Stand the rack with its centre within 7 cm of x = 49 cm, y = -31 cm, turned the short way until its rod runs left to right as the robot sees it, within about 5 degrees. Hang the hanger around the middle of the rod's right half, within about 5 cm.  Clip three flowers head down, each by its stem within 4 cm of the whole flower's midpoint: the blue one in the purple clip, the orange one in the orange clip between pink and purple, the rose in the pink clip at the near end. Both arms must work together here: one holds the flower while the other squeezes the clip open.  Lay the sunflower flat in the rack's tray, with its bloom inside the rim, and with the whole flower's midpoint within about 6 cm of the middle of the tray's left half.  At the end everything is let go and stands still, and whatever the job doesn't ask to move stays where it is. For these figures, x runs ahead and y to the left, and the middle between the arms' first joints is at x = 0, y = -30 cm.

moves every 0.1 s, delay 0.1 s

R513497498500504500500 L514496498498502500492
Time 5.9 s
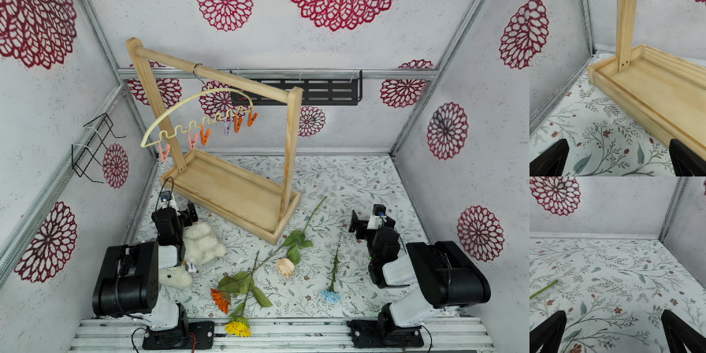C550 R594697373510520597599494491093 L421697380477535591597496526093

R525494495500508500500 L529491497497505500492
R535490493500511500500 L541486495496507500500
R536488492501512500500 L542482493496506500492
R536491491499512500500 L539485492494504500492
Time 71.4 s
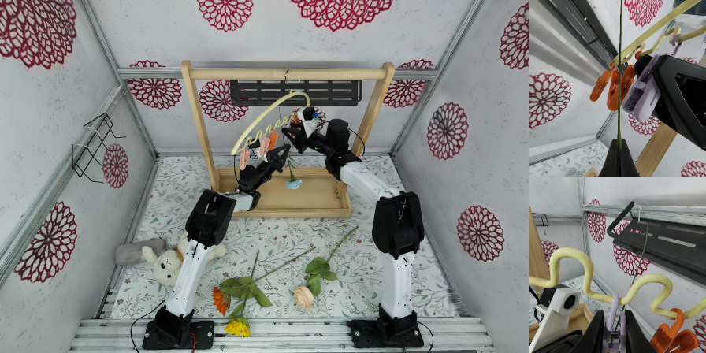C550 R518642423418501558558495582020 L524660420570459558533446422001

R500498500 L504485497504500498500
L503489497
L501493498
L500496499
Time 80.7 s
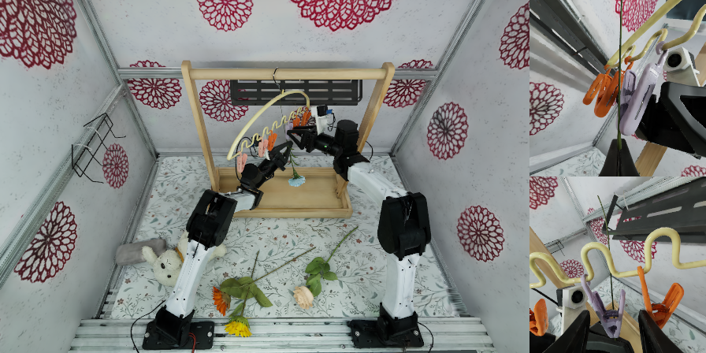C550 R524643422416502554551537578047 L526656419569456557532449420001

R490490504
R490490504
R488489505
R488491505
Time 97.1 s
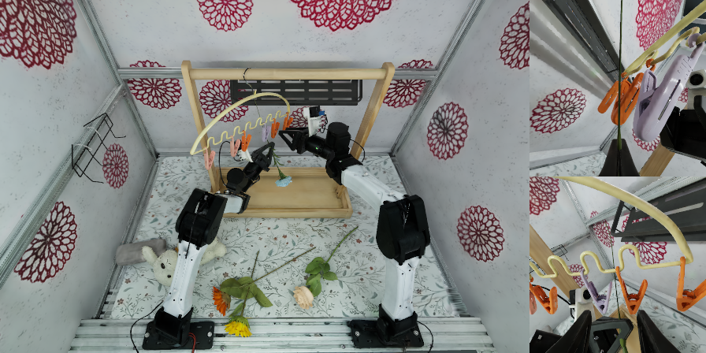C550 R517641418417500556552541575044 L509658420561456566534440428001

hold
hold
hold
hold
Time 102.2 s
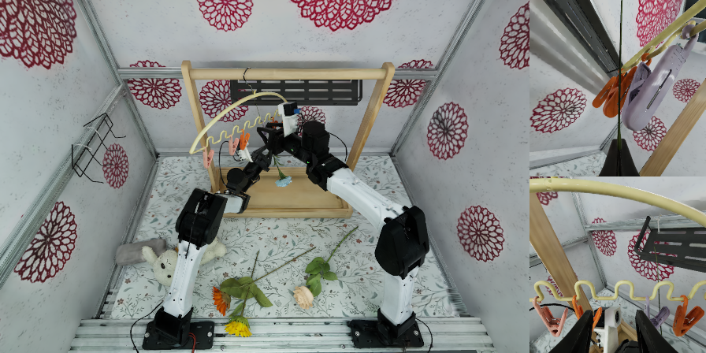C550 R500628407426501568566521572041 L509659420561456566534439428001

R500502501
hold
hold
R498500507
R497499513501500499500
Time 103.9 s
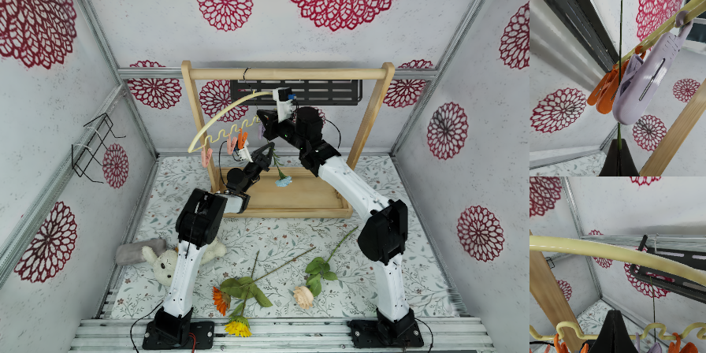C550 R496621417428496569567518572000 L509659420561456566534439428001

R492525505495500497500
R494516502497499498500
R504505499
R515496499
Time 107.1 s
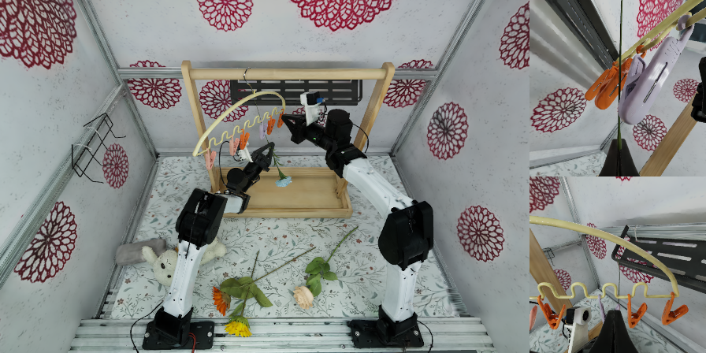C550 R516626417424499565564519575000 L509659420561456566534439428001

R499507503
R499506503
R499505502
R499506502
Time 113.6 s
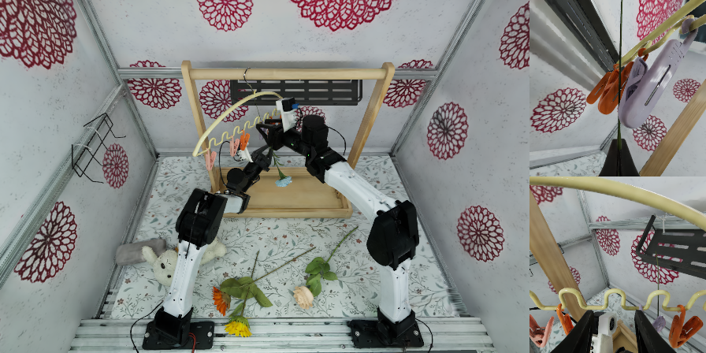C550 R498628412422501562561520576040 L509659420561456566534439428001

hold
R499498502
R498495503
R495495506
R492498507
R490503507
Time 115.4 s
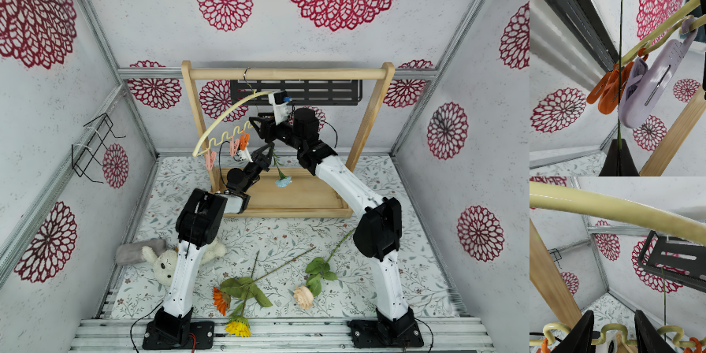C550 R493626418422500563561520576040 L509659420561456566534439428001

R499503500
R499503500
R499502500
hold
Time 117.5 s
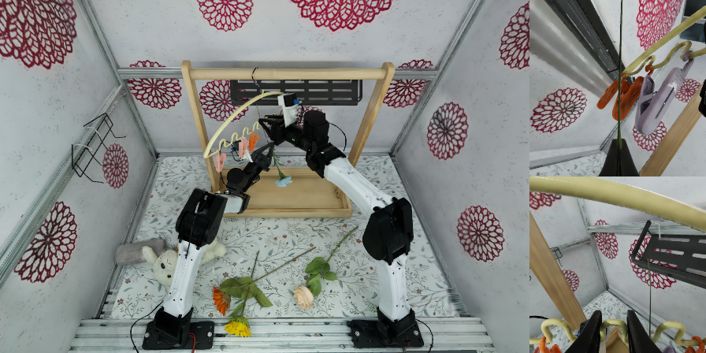C550 R501627416421499562560520577025 L509659420561456566534439428001

R525499500
R522499500
R522499500
R523500500
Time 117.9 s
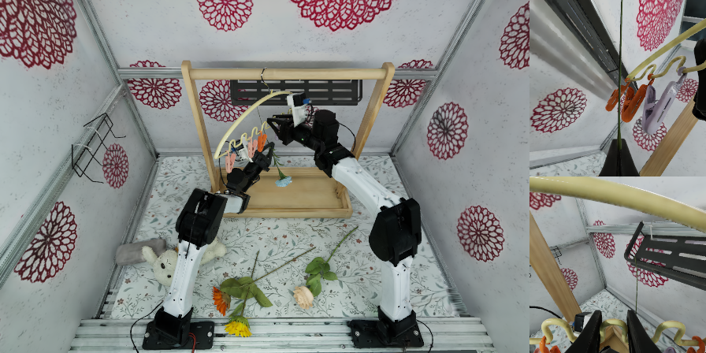C550 R506627416421499561560519578025 L509659420561456566534439428001

R524500501498502499490
R521500501497502499490
R520501501497502499490
R520503501497502499490
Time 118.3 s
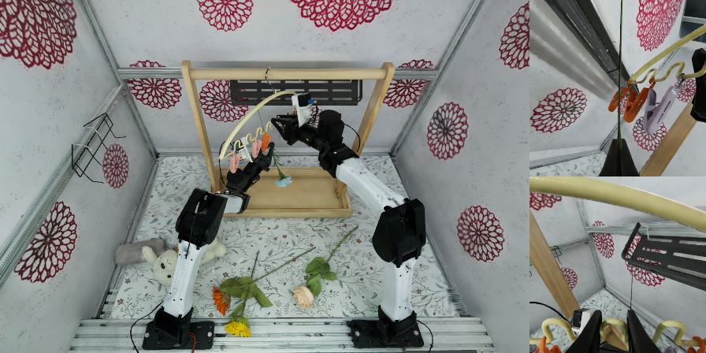C550 R509627416421498561560519578025 L509659420561456566534439428001

R521504501497502499490
R519504501497502499490
R515504502497502499490
R513504502496502499490
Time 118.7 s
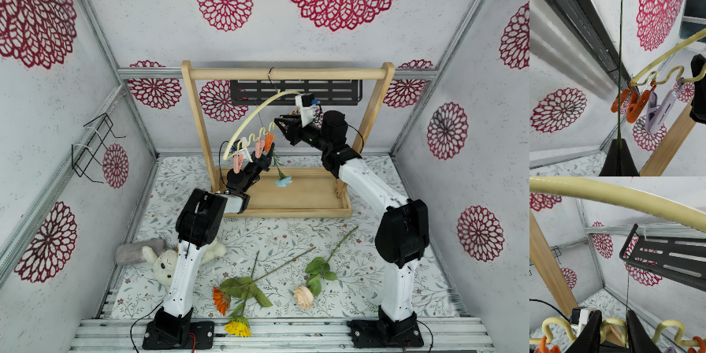C550 R512626416421498561560518578025 L509659420561456566534439428001

R512504502496502498490
R512504502496502498490
R512504501496501499490
R511504502496502499490
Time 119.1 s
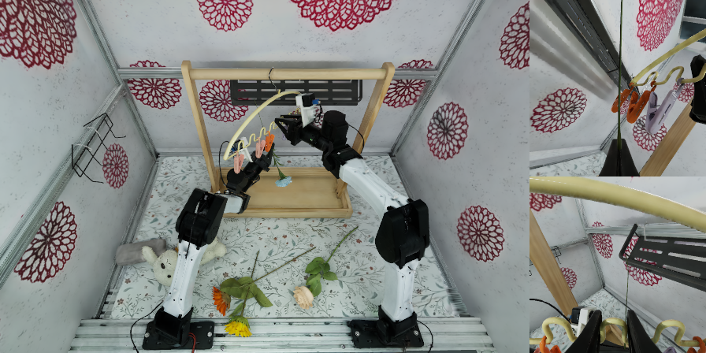C550 R512626416421498561560518578025 L509659420561456566534439428001

R509504502496502499490
R505505502497502499490
R503504503497502500490
R503504503
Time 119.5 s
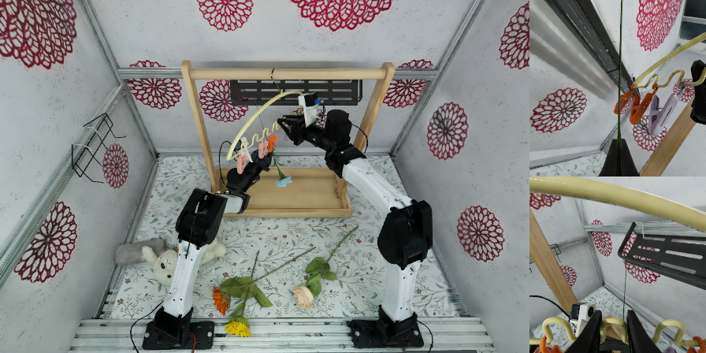C550 R514626416421500561560519578025 L509659420561456566534439428001

R503504504
R502504504
R502504504
R502504503
R502504504
R502504503
R502504503
R502504503
R502503503
R502504503
R502503503
R502504503
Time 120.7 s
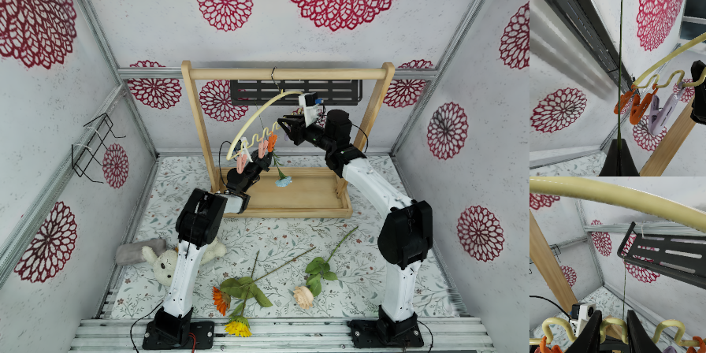C550 R514626416421500561560519578025 L509659420561456566534439428001

R501503502
R501504502
R501504502
R501503502
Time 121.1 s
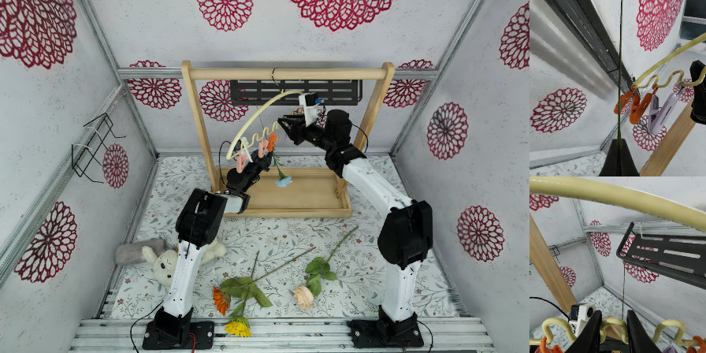C550 R514626416421500562561520577025 L509659420561456566534439428001

R501503501
R500503501
R493501500
R485500499
R486500499500500500517
R486500498500499499517
R487500497501497499515
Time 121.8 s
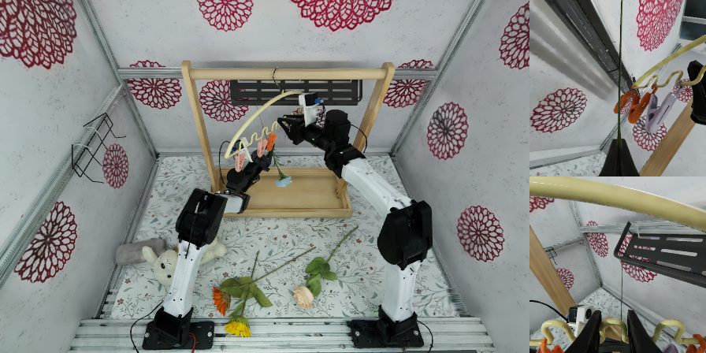C550 R515628417424502565564523573033 L509659420561456566534439428001

R483493492506494499500
R480479487511491500500
R477468482515489501500
R488466477515489501500
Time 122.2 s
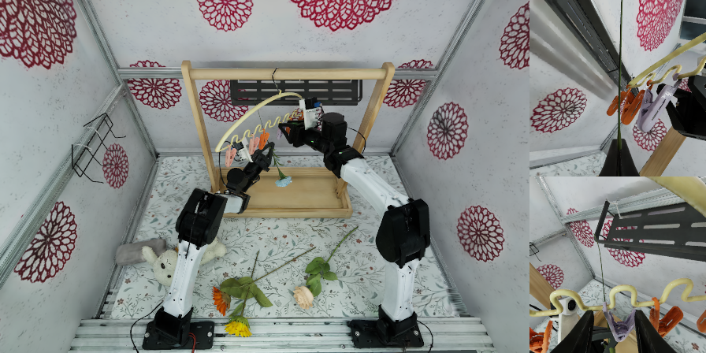C550 R517636421429511569569529566040 L509659420561456566534439428001

R497467472515490501500
R508472469512491502500 L505500500
R516473468510493503500 L510500500500501500500
R516475478508493506500 L514500500
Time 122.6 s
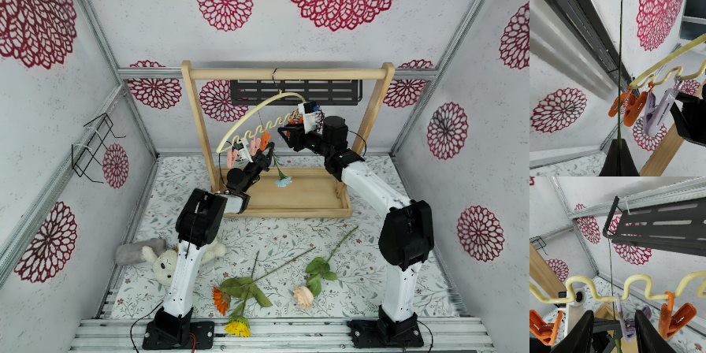C550 R517637416425510566566527570040 L509659420561456566534439428001

R515481489506493509500 L517501501499502500500
R510490496503492510505 L520506501
R505497497501492509505 L520510501497502501500
R501499498501492508500 L518512502497502501500
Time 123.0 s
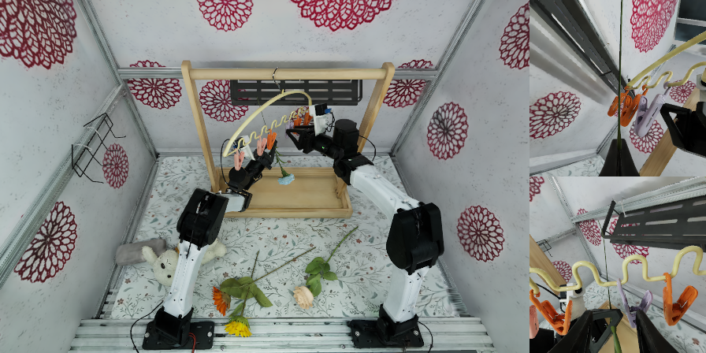C550 R524637415424506565563531571043 L512656420561454564533441426001

R497499497501493506500 L512511503497501501500
R496503499500493505500 L509510503
R497503499501494505500 L507509503
R499503499501494505500 L507508502
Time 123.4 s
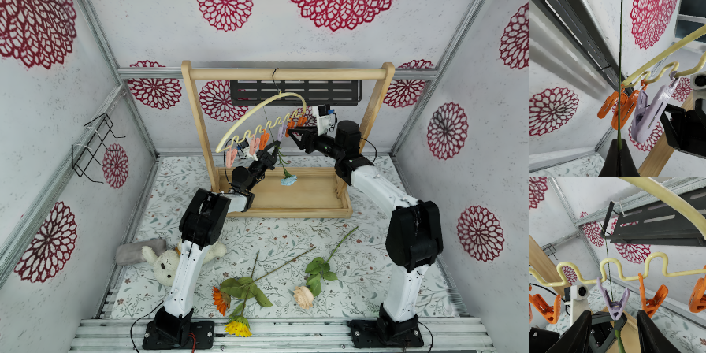C550 R525638416422505563560537571044 L514657420562455564532440426001

R499503499501495504500 L507508502
R499502499501495504500 L507509502
R498502499502495504500 L506508501
R498502499502494504500 L504506501
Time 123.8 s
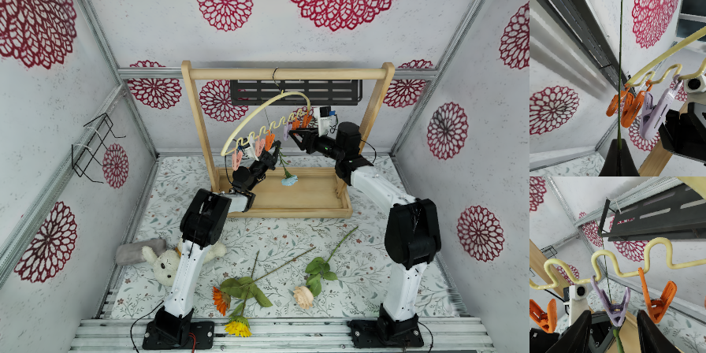C550 R526641418422504562558541570044 L515658421562455564532439427001

R498501498502495503500 L501502501
R497498496503495502500
R496495495504495502500
R496495494504495501500
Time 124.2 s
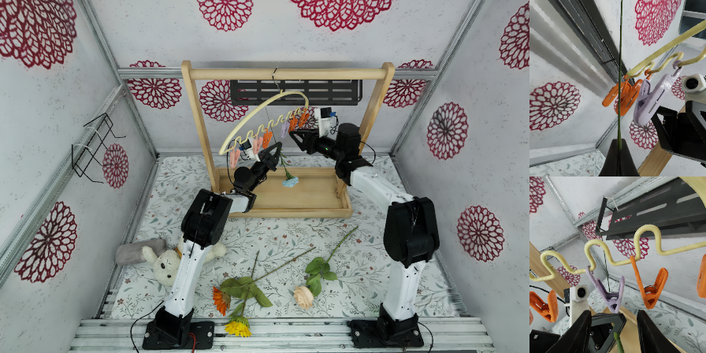C550 R526642419421504561557543570044 L516659421563457565532439428001

R496495494504496501500
R497497496503497501500
R498498497502498501500
R499497498
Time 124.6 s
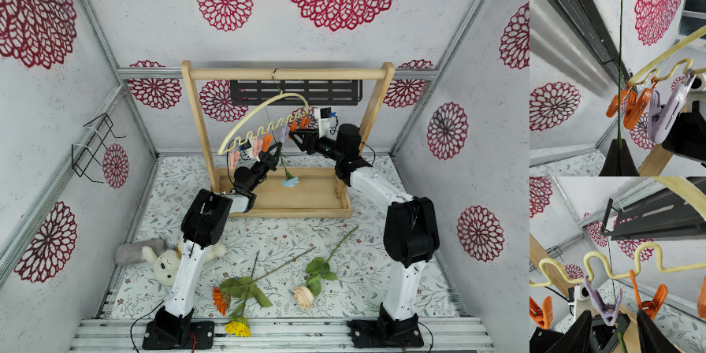C550 R525642417419501559554542573044 L516659421563456565532439428001

hold
hold
hold
hold
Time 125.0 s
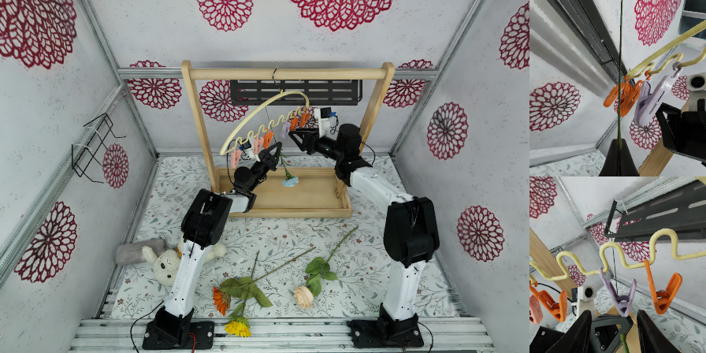C550 R525641417419500558553542574044 L516659421562456565532439428001

hold
hold
hold
hold
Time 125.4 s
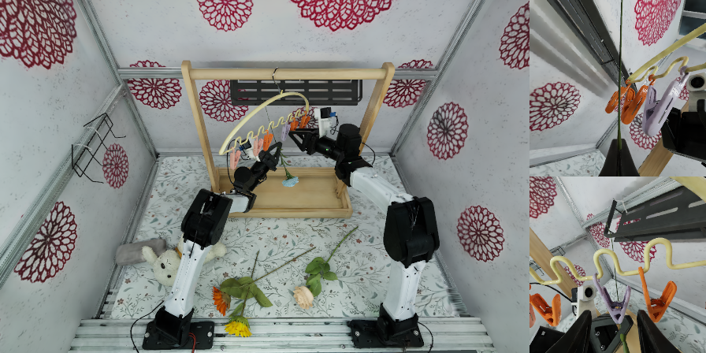C550 R525641417419500558553542574044 L516659421562456565532439428001

hold
hold
hold
hold
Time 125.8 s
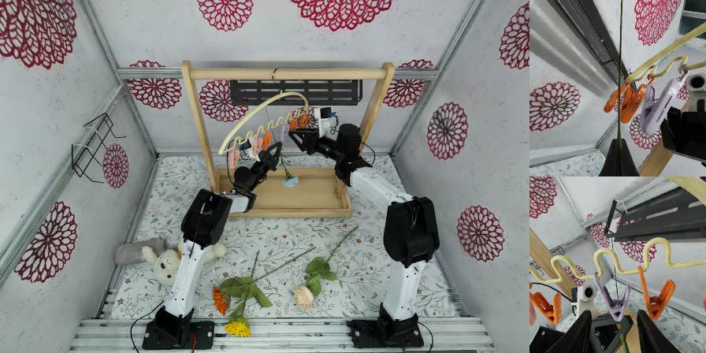C550 R525641417419500558553542574044 L516659421562456565532439428001

hold
hold
hold
hold
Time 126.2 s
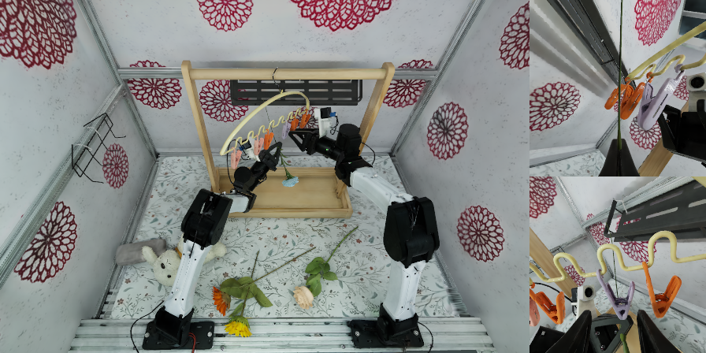C550 R525641417419500558553542574044 L516659421562456565532439428001

hold
hold
hold
hold
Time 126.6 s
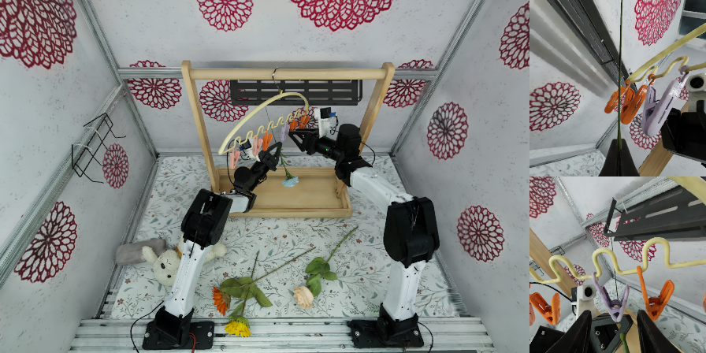C550 R525641417419501558553542574044 L516659421562456565532439428001

hold
hold
hold
hold
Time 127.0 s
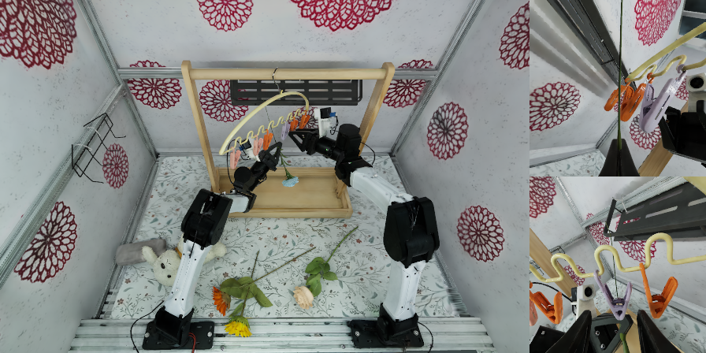C550 R525641417419501558553542574044 L516659421562456565532439428001

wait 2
R496501501500501500500 L502501497
R493502502500503500500 L504502495500501500500
R489502506500503500500 L505503493
R486502509499503500500 L506505491499502500500
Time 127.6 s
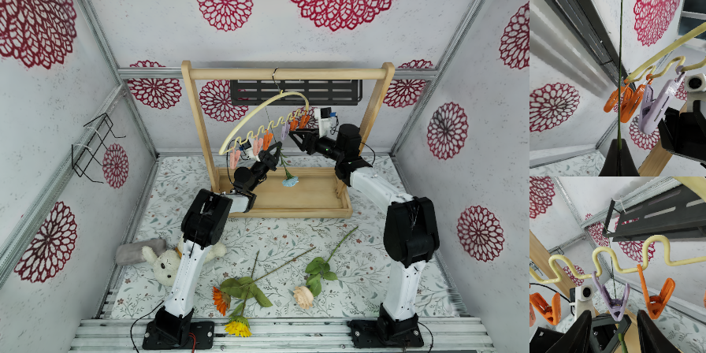C550 R525641417419501559554542573044 L516658421562456564532439427001

R483502510 L508507490498503501500
R483499511 L507508490498503501500
R486495509 L506506491498502501500
R490493507 L505503492
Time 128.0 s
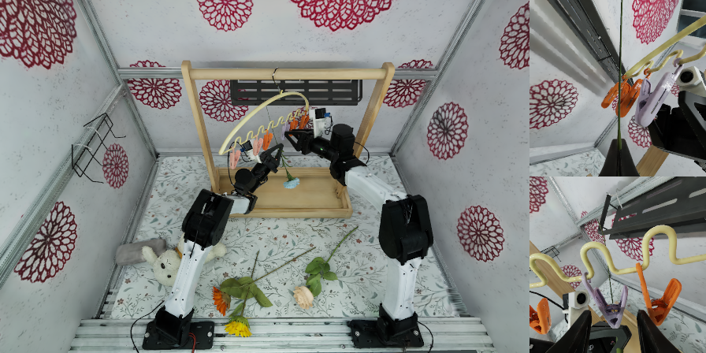C550 R522644420420502560555543571044 L517660419563456564531439427001

R490493506 L504502493
R489494506 L503500494
R487494507 L502500495
R487495507 L502500495
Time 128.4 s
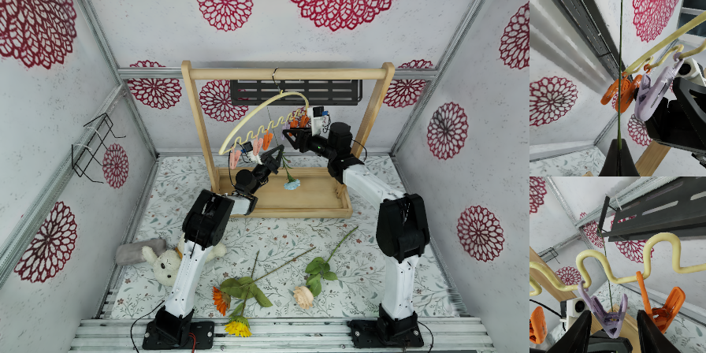C550 R520643422421502561556543571044 L518660419564457564531439427001

R489495505 L502500495
R492495503 L502498495
R494495502 L501494496
R494494502 L500492497
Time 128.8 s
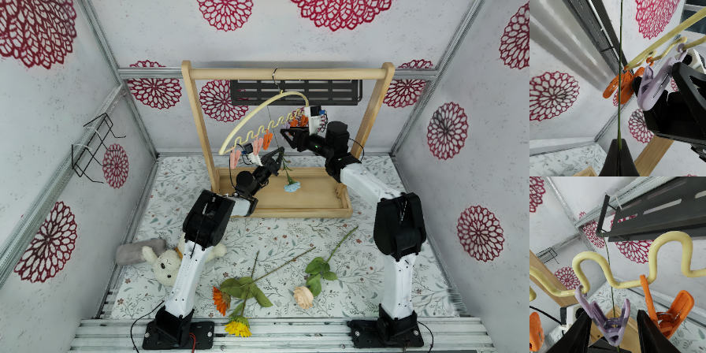C550 R519643423421503561556543571044 L519663418564458564531438428001

R494494502 L499490498
R495495501 L498490498
R497498501 L499491499
L499494499
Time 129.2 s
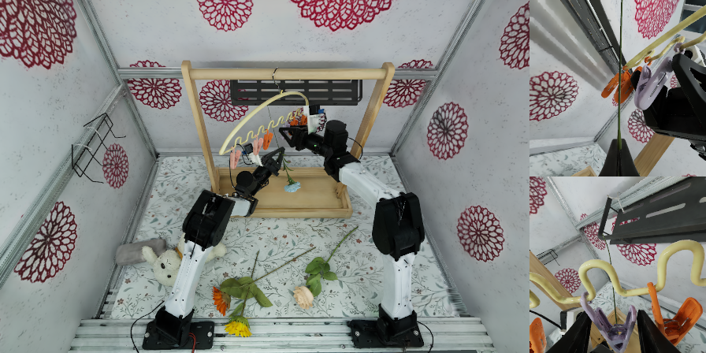C550 R517642423421501561555543571044 L519662417564458564531438428001

L499498500
hold
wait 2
R499498500501500501493
R497498500501500500493
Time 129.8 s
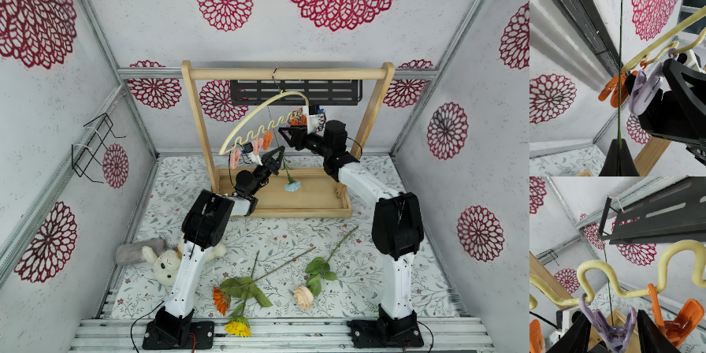C550 R517642423421501561556543571043 L519660417564457564531438428001

R497498499507500496488
R496498498513500491492
R497498497519500486488
R498499497522500483492
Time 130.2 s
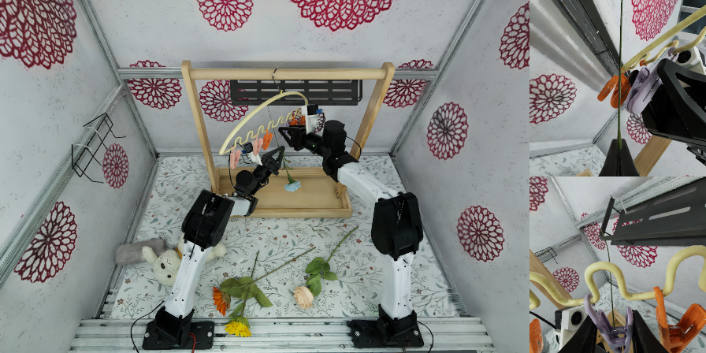C550 R516642423421501561557536574031 L519660417564457564531438428001

R498499496524500482489
R498497496525500482492
R498497496521500485494
R499497496516500488500
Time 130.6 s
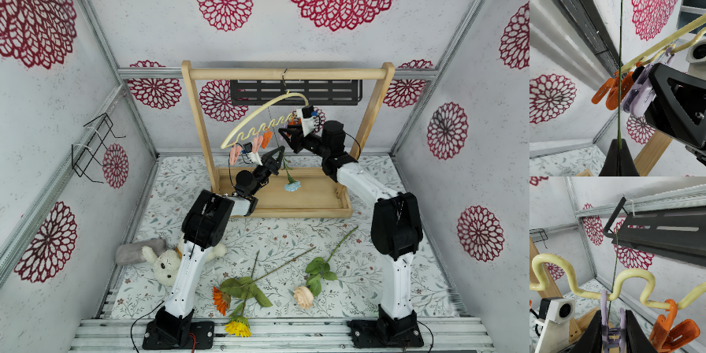C550 R516642423421502561561512579021 L519660417564457564531438428001

R499497495511499492500
R499498495508499494500
R498498495506499496500
R499498495504499497500
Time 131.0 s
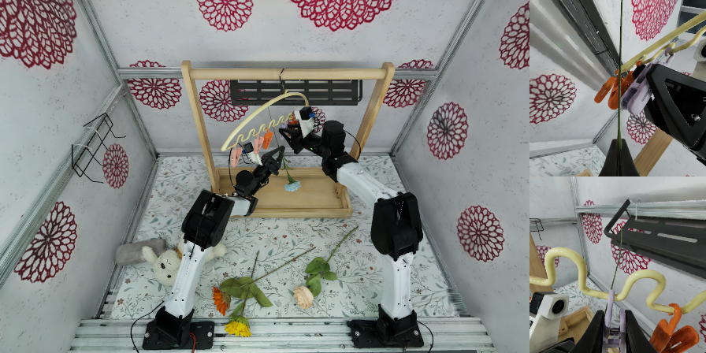C550 R516642423421501561562501579020 L519660417564457564531438428001

R499498495503499498500
R498498495503499498500
R499498495
R499498495
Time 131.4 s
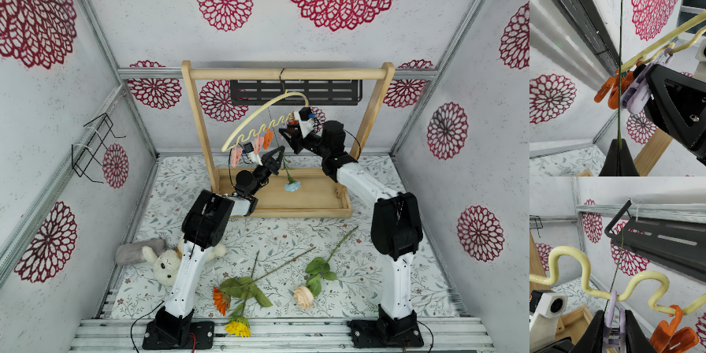C550 R516642423421501561561497579020 L519660417564457564531438428001

R499498495
R500498497
R500498498
R500498498
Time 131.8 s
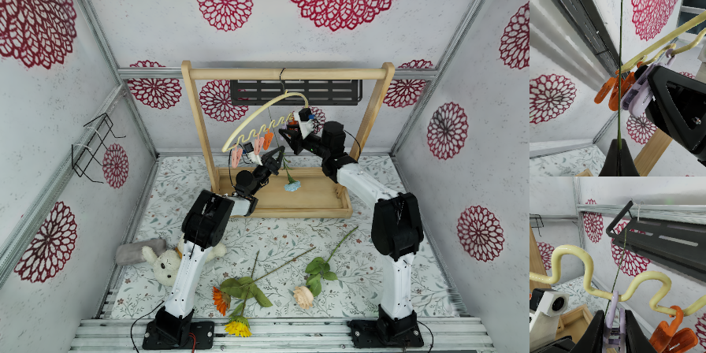C550 R516642422421501561561496579020 L519660417564457564531438428001

R500498498
R500498499
R499498499
R499498499
R499498499
R499498500
hold
R500498500
R500498500
R500498500
R500498500
hold
R500498500
R500498500 L502498503
R500498500 L504496505
L506494508
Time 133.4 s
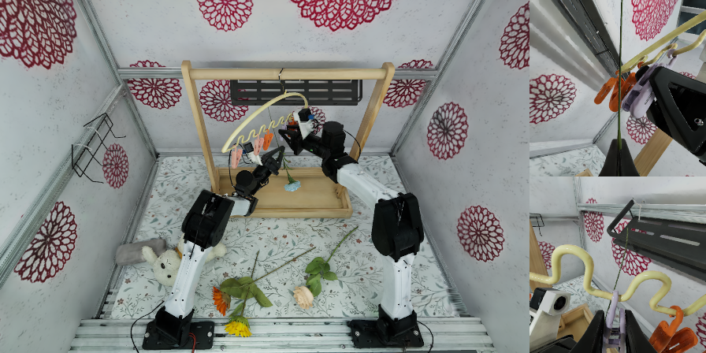C550 R515642422421502561561496579020 L519660417564457564531438427001

R500498500 L507493510
R501498500 L506498509
R501498500 L506506507
R501498500 L505510506497500501500
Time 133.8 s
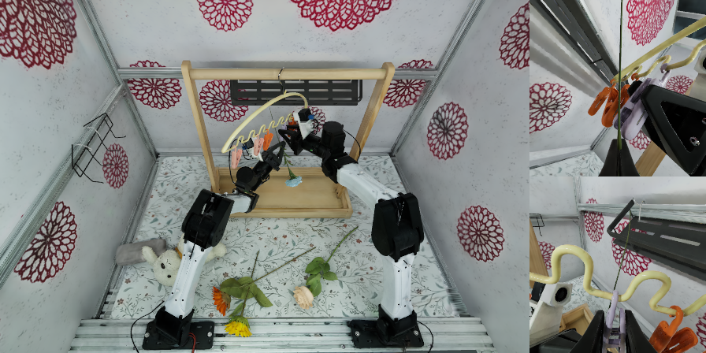C550 R515642422421502561561496579020 L519656418563455563530440426001

L505510505497500501500
L505509505
L505510504
L504510503
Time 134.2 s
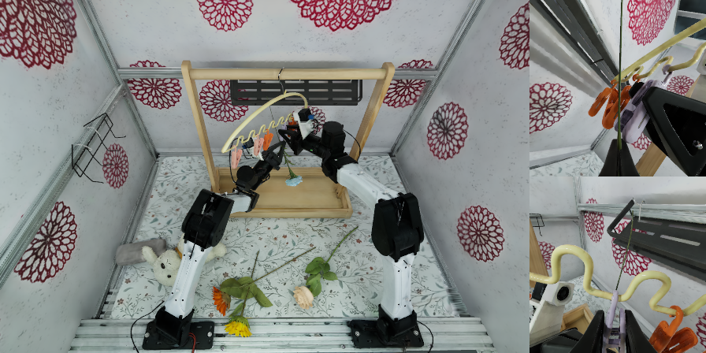C550 R515642422421502561561496579020 L520656419563455563530439426001

L503510502
L502507501
L500502500
hold
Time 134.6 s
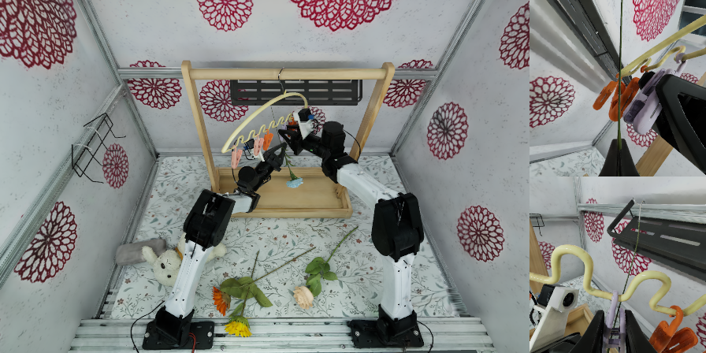C550 R515642422421502561561497579020 L521659420564458564531438428001

L499498499
L499498499
hold
L499498499
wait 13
L502498498
L504495497
L506493496
